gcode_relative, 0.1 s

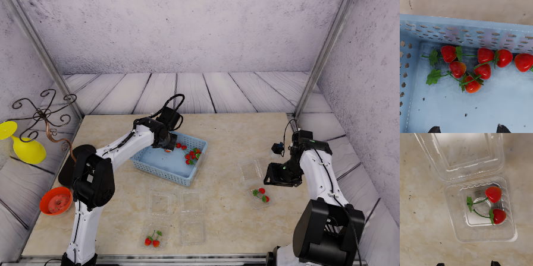R 270 -318 144, 16 30 -94, 5 -95 -30, 31. L 479 85 109, 49 6 -87, -20 -96 -18, 40. Camera -131 -67 874, 66 0 -75, 0 -100 -1

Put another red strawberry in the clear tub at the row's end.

T1 G91 G1 X0.0 Y0.0 Z0.0 A0.0 B0.0 C0.0 S32.0
T2 G91 G1 X-0.4 Y-0.2 Z0.2 A0.1 B0.0 C0.0 S41.3
